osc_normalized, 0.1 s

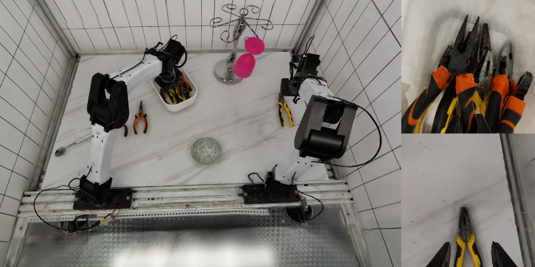R 402 -428 119, 58 -18 -79, -14 -98 12, 39. L 477 70 79, 39 2 -92, 64 -72 26, 15. Camera -183 -34 845, 47 -2 -88, -4 -100 1

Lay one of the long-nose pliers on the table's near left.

[0.000, 0.000, 0.000, 0.000, 0.000, 0.000, 0.16, -0.002, 0.002, 0.048, 0.106, -0.083, -0.010, 1.00]
